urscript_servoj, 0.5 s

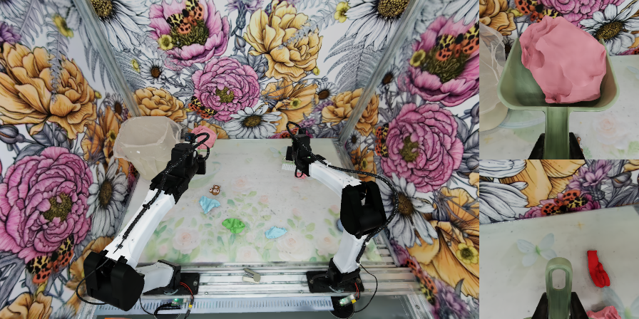R joints 15 107 79 -9 21 15, 524 -222 165, 81 -15 -56, -17 -98 1, 18. L joints -17 72 67 -24 -10 -6, 388 214 278, 87 -9 -49, -9 -100 1, 19. Camera -125 56 884, 64 -1 -77, -1 -100 0
servoj([0.2629, 1.8708, 1.3873, -0.1641, 0.3692, 0.2560]) # right
rq_move(207) # right
servoj([-0.2924, 1.2628, 1.1633, -0.4225, -0.1761, -0.1111]) # left
rq_move(203) # left

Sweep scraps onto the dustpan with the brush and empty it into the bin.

rq_move(255) # right
servoj([0.2270, 1.3257, 1.4040, -0.5688, 0.2416, 0.1189]) # left
rq_move(255) # left
